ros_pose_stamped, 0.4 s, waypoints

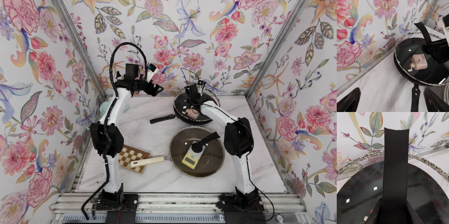R 564 -134 183, 79 -28 -55, -33 -94 0, 33. L 542 125 307, 59 -62 -51, -71 -70 2, 94. Camera -129 43 885, 63 1 -77, 1 -100 -1
right_pose: {position: {x: 0.5644, y: -0.1338, z: 0.1826}, orientation: {x: 0.868, y: -0.147, z: 0.468, w: 0.080}}
right_gripper: {position: 0.0334}
left_pose: {position: {x: 0.5419, y: 0.1250, z: 0.3068}, orientation: {x: 0.805, y: -0.332, z: 0.450, w: 0.199}}
left_gripper: {position: 0.0942}

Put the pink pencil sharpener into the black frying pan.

right_pose: {position: {x: 0.5664, y: -0.1303, z: 0.1739}, orientation: {x: 0.866, y: -0.156, z: 0.462, w: 0.114}}
right_gripper: {position: 0.0000}
left_pose: {position: {x: 0.5359, y: 0.1389, z: 0.3229}, orientation: {x: 0.800, y: -0.340, z: 0.451, w: 0.202}}
left_gripper: {position: 0.0952}
